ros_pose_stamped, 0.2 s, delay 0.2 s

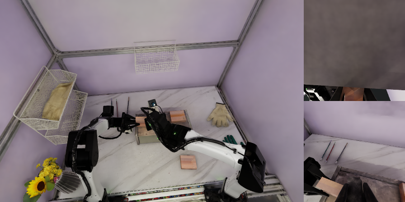R 365 39 264, 87 25 -42, 28 -96 1, 22. L 371 116 175, -7 -100 0, 100 -7 -3, 20. Camera -50 55 882, 63 -4 -78, -8 -100 -2
right_pose: {position: {x: 0.3646, y: 0.0391, z: 0.2640}, orientation: {x: -0.833, y: -0.119, z: -0.536, w: 0.073}}
right_gripper: {position: 0.0220}
left_pose: {position: {x: 0.3714, y: 0.1156, z: 0.1749}, orientation: {x: 0.511, y: 0.489, z: -0.523, w: 0.476}}
left_gripper: {position: 0.0204}

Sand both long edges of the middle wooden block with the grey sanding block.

right_pose: {position: {x: 0.3659, y: 0.0395, z: 0.2416}, orientation: {x: -0.840, y: -0.120, z: -0.526, w: 0.063}}
right_gripper: {position: 0.0000}
left_pose: {position: {x: 0.3743, y: 0.1138, z: 0.1723}, orientation: {x: 0.519, y: 0.499, z: -0.506, w: 0.475}}
left_gripper: {position: 0.0000}
